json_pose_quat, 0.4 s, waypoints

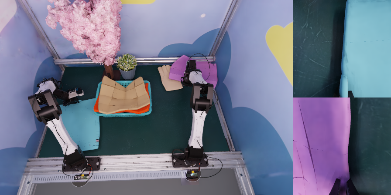R 559 -379 25, 45 -13 -89, -86 23 -46, 11. L 404 401 25, 12 -50 -86, -97 -24 0, 9. Camera -189 -40 984, 54 -3 -84, -4 -100 1
{"right": {"position": [0.559, -0.379, 0.025], "rotation": [0.143, -0.590, 0.772, -0.191], "gripper": 0.011}, "left": {"position": [0.404, 0.401, 0.025], "rotation": [0.165, 0.760, -0.593, 0.207], "gripper": 0.009}}

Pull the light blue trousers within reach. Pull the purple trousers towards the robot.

{"right": {"position": [0.565, -0.380, 0.048], "rotation": [0.172, -0.595, 0.765, -0.176], "gripper": 0.000}, "left": {"position": [0.403, 0.403, 0.043], "rotation": [0.162, 0.762, -0.591, 0.210], "gripper": 0.000}}
